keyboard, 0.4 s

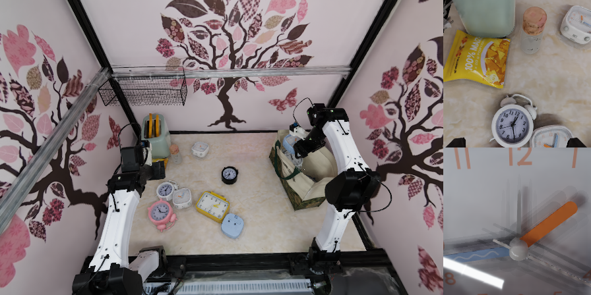R 360 660 516, -3 99 13, 87 -4 49, 68. L -282 641 427, -6 72 69, 100 0 9, 70. Camera 891, 0 77 64, 100 1 0

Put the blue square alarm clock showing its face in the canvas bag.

R> d4 f36 w8 k5 e7 x25
